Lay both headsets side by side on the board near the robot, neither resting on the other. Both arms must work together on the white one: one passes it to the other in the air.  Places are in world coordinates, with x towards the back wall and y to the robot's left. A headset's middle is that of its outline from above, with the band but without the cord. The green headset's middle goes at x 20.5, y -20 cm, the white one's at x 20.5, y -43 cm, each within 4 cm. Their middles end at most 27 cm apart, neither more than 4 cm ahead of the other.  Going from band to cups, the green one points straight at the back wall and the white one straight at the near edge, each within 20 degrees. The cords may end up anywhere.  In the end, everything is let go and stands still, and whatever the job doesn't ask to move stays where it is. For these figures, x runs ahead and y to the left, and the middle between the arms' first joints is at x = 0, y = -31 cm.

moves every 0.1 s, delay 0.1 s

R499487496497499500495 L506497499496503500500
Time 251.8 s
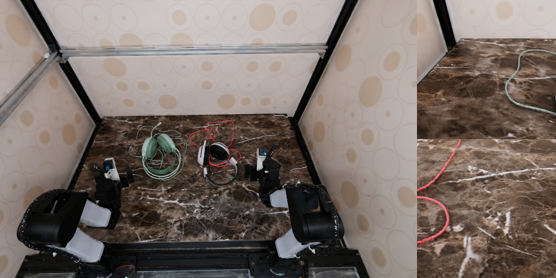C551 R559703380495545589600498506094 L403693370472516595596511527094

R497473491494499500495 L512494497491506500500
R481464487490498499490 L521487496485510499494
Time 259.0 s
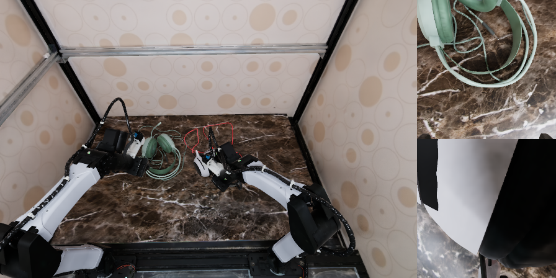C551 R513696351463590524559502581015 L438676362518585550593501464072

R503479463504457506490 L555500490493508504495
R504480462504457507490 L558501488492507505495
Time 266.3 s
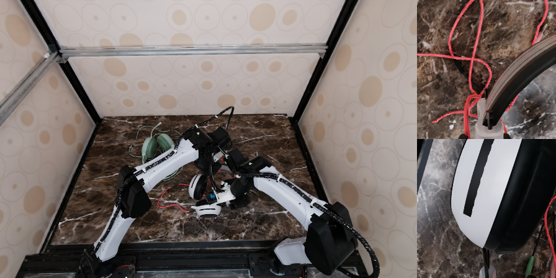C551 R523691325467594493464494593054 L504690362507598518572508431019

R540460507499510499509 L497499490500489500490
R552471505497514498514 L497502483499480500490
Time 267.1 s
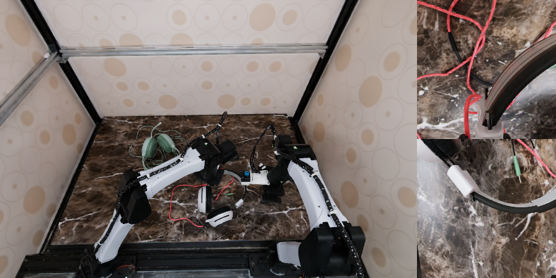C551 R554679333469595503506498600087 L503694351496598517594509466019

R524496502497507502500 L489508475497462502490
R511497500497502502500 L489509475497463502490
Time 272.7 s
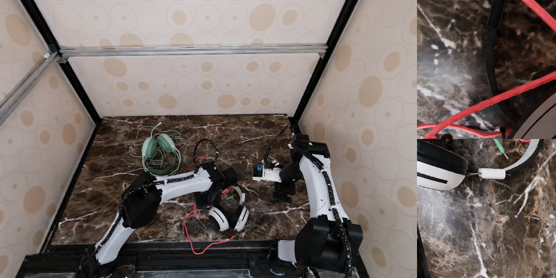C551 R562678334468595503514502599092 L498716336483598505594515530042

L499438505500520497506
L484448511499526499509
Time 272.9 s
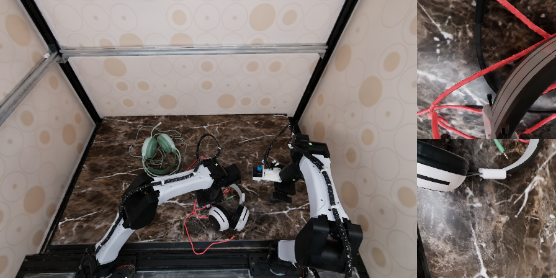C551 R562678334468595503514502599092 L500708336484599506597514521047

L475455517498530499506
L466467526498534498508
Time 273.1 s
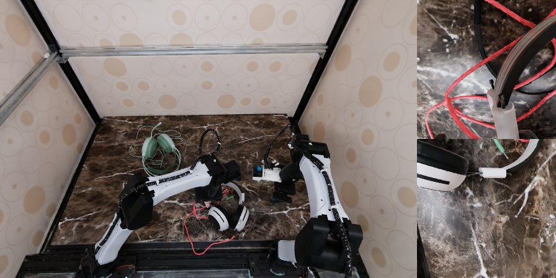C551 R562678334468595503514502599092 L499703337484599506598515511051

L461476532498537498505
L459485532499540498508
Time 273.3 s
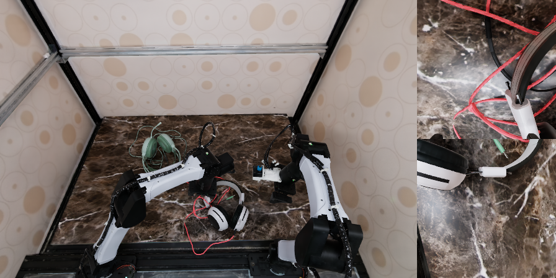C551 R562678334468595503514502599092 L490699342484599505598516492057

L465488534499542496506
L469488535500544495509
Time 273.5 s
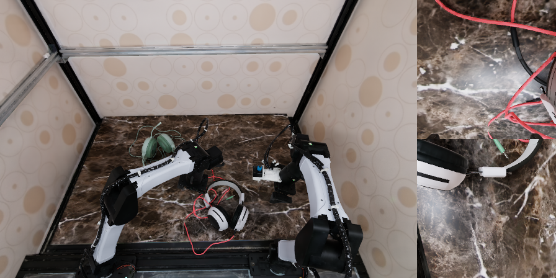C551 R562678334468595503514502599092 L484699345484599504596516479061

L471487537501544493506
L470487536501544493508
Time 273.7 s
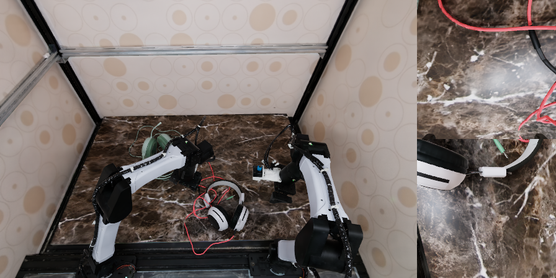C551 R562678334468595503514502599092 L478698350485599504591515460067

L469487536501544493505
L470487536501545494508
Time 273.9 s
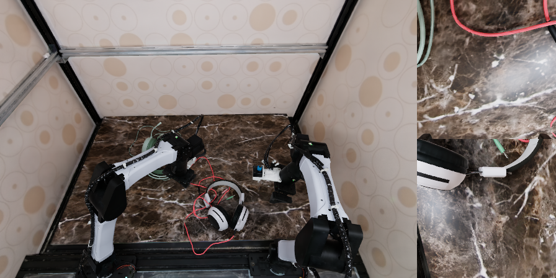C551 R562678334468595503514502599092 L471698355487599504581512443072

L470487536501545494506
L473488533502542494507
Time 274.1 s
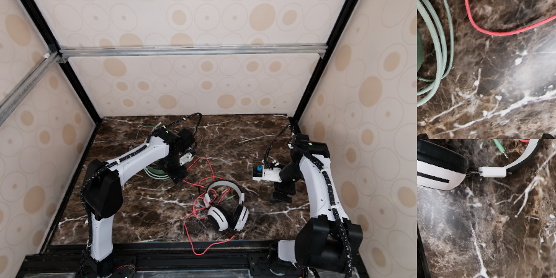C551 R562678334468595503514502599092 L465698360489599503569510428077

L476487531502539494505
L484487527504532494500
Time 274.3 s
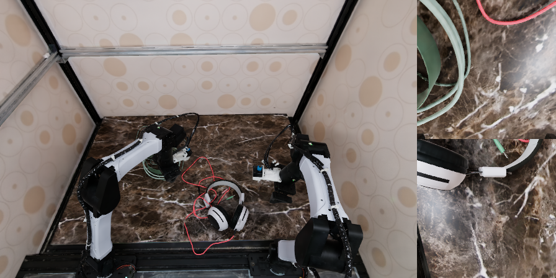C551 R562678334468595503514502599092 L459698364491600502555507417081

L490486524505527494500
L499487519505518494500
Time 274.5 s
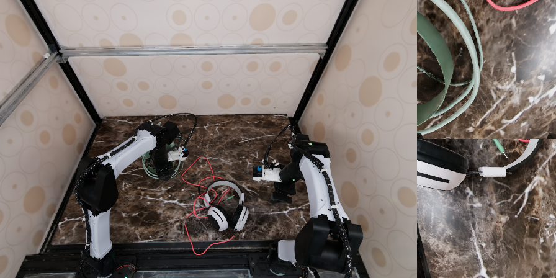C551 R562678334468595503514502599092 L455698366492600501542505410083

L504487516506511494500
L507488513506506495500
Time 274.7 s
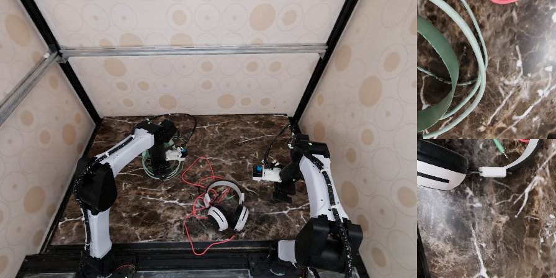C551 R562678334468595503514502599093 L454697367493600502534504406083

L506490512506503495500
L506490512506501495500
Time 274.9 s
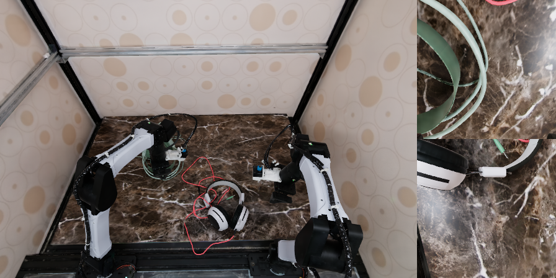C551 R562678334468595503514502599093 L454697368493600502531504405083

L506490512506501495500
L506490511505500495500
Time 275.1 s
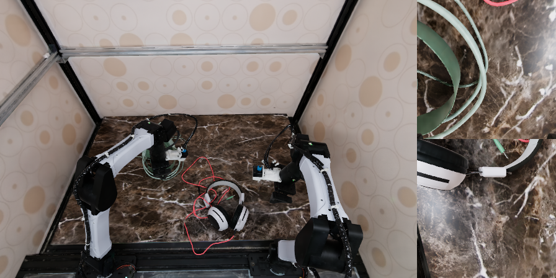C551 R562678334468595503514502599093 L454697368494600502530504405083

L504491510505500496500
L502493506503500498500
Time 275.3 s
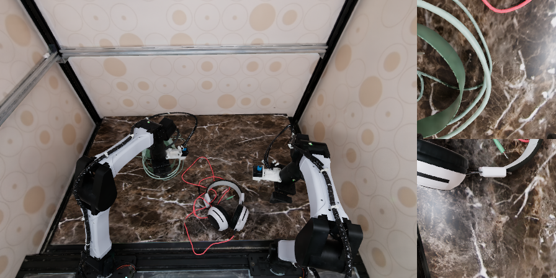C551 R562678334468595503514502599093 L455696370496600504530505405083

L501496502
L500496501
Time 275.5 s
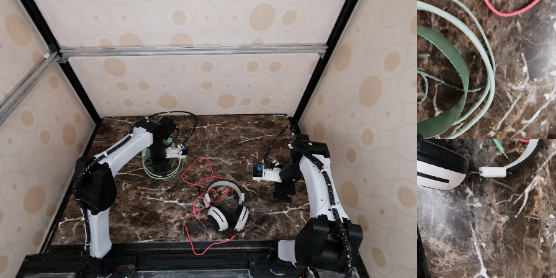C551 R562678334468595503514502599093 L456695370497600505530506405083

L500497500
L500498499
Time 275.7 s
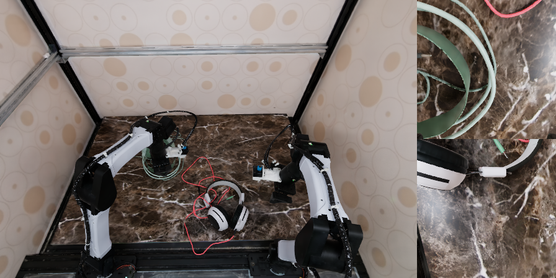C551 R562678334468595503514502599093 L456695370497600506530506405083

hold
hold
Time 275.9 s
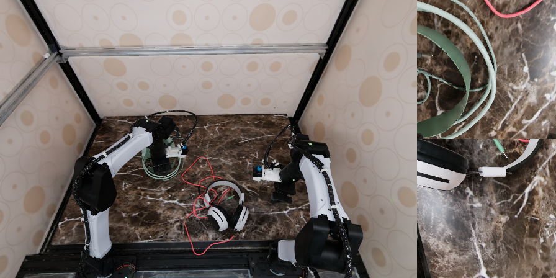C551 R562678334468595503514502599093 L456694371497600506530507405083

hold
hold
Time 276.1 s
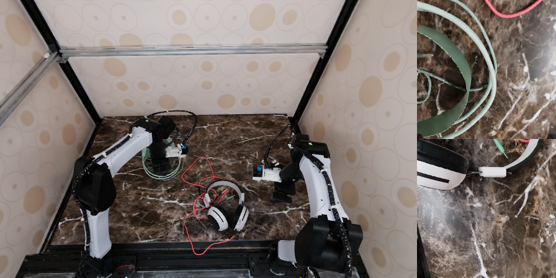C551 R562678334468595503514502599093 L456694371497600506530507405083

hold
L500512501500498500500
L500523502500497500500
L499540503500495500500
L498553503499493501500
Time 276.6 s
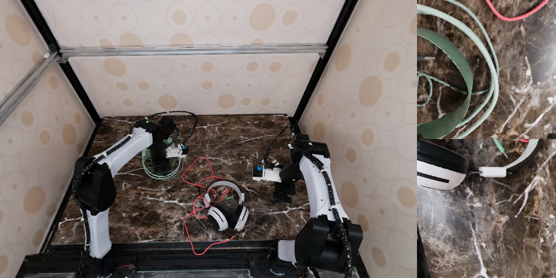C551 R562678334468595503514502599093 L456697371498600507531508405083

L499555505499494500500
L499555507500495500500
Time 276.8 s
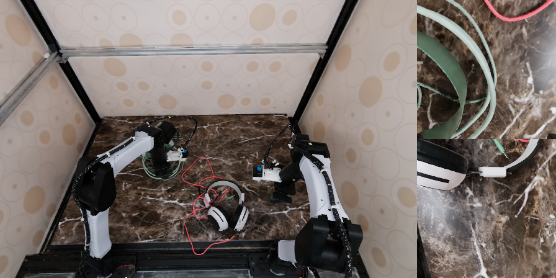C551 R562678334468595503514502599093 L456702371497600507532507406083

L499552506499496501500
L498548503498497501500
